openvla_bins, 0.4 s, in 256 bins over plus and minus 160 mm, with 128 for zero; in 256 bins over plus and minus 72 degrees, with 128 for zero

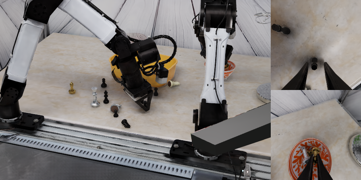R 322 -105 1587, 46 40 79, 75 31 -59, 12. L 25 47 1419, 29 77 57, 45 42 -79, 39. Camera 731, 0 -88 -47

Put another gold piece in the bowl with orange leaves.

128 129 128 127 128 128 0 128 128 128 128 128 128 107
